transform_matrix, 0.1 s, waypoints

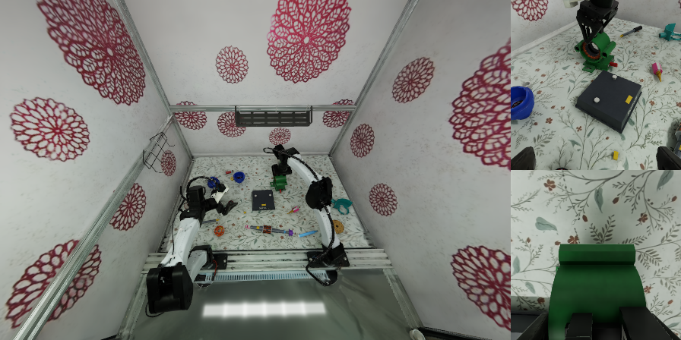R 474 -109 115, 27 0 -96, 11 -99 3, 70. L 262 188 188, 52 -77 -37, -83 -56 -1, 93. Camera -137 65 878, 65 -1 -76, -2 -100 0
right matrix: 0.957 0.115 0.266 0.474 0.119 -0.993 0.002 -0.109 0.264 0.030 -0.964 0.115; gripper: 0.070
left matrix: 0.205 -0.827 0.524 0.262 -0.310 -0.563 -0.766 0.188 0.928 -0.006 -0.372 0.188; gripper: 0.093

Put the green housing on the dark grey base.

right matrix: 0.938 0.092 0.335 0.405 0.086 -0.996 0.033 -0.053 0.337 -0.002 -0.942 0.177; gripper: 0.029
left matrix: 0.204 -0.827 0.524 0.262 -0.316 -0.562 -0.765 0.188 0.927 -0.009 -0.376 0.188
